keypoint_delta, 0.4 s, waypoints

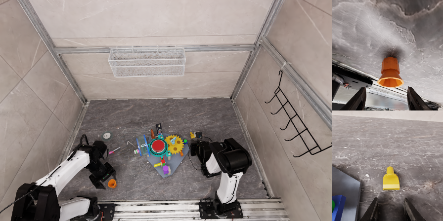R 171 879 472, -17 44 88, 98 0 19, 38. L -293 834 220, 24 93 -26, 70 2 72, 57. Camera 896, -1 77 64, 100 1 0

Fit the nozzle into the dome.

R497504524492489503500489507 L506521498503499511499502503
